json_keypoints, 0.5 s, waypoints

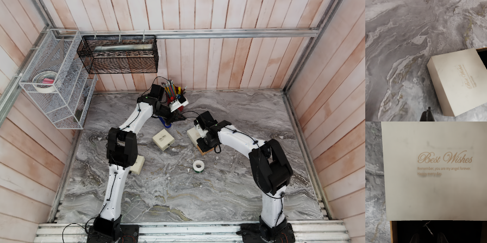R 376 -85 41, 25 14 -96, 50 -87 1, 18. L 505 18 83, 3 -81 -59, -95 -21 24, 0. Camera -105 7 968, 56 1 -83, -1 -100 -2
{"right": {"points": [345.4, -101.7, 156.0, 366.1, -68.3, 41.0, 385.3, -101.6, 41.2]}, "left": {"points": [500.6, 114.8, 154.3, 495.2, 16.1, 85.6, 514.1, 20.4, 80.9]}}

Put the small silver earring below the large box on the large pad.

{"right": {"points": [336.6, -48.7, 201.5, 345.3, -17.6, 83.7, 368.3, -57.1, 83.8]}, "left": {"points": [501.1, 114.7, 154.5, 495.8, 15.9, 85.9, 514.7, 20.1, 81.2]}}
